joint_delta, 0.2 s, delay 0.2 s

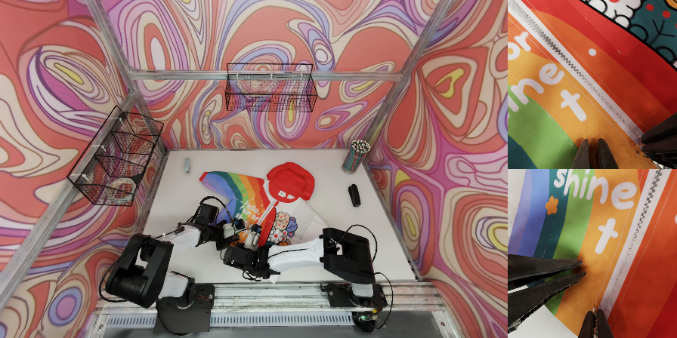R joints 80 114 66 -13 29 91, 164 114 32, 57 31 -76, -19 -85 -49, 2. L joints -19 80 24 -10 37 52, 209 131 31, 15 -68 -72, -98 -21 0, 7. Camera -126 66 878, 64 -1 -77, -1 -100 0

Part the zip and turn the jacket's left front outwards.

R499494488519494483498 L483503500537476441493
